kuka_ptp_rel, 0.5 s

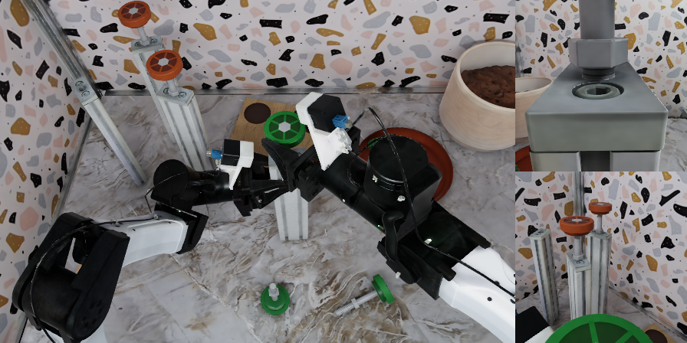R joints 39 81 67 10 -8 -1, 349 7 379, 69 73 -5, 73 -69 2, 58. L joints -22 111 53 78 63 -17, 352 6 250, 8 -98 16, -100 -8 0, 30. Camera 0 -10 853, 51 10 -85, 6 -100 -8

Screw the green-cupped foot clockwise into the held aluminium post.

R: PTP_REL {A1 16.60, A2 13.22, A3 13.85, A4 -4.68, A5 56.25, A6 5.01}
R: GRIP(17.1)
L: PTP_REL {A1 0.00, A2 -0.16, A3 -0.19, A4 0.03, A5 0.01, A6 0.02}
L: GRIP(0.0)
